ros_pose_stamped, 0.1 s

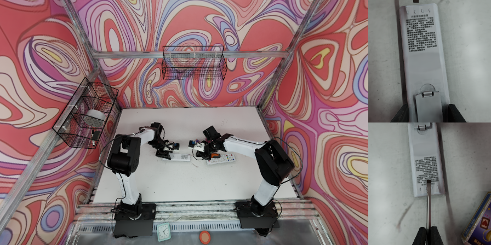R 286 -27 64, 9 55 -83, 98 -17 0, 4. L 304 143 34, -11 -49 -86, -98 18 3, 39. Camera -141 57 891, 64 -1 -77, -2 -100 -1
right_pose: {position: {x: 0.2856, y: -0.0266, z: 0.0644}, orientation: {x: -0.733, y: -0.614, z: -0.221, w: 0.189}}
right_gripper: {position: 0.0043}
left_pose: {position: {x: 0.3037, y: 0.1431, z: 0.0341}, orientation: {x: 0.622, y: -0.738, z: 0.158, w: 0.208}}
left_gripper: {position: 0.0392}

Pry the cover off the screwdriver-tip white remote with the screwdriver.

right_pose: {position: {x: 0.2858, y: -0.0268, z: 0.0643}, orientation: {x: -0.733, y: -0.615, z: -0.222, w: 0.189}}
right_gripper: {position: 0.0000}
left_pose: {position: {x: 0.3030, y: 0.1442, z: 0.0303}, orientation: {x: 0.620, y: -0.742, z: 0.155, w: 0.202}}
left_gripper: {position: 0.0394}
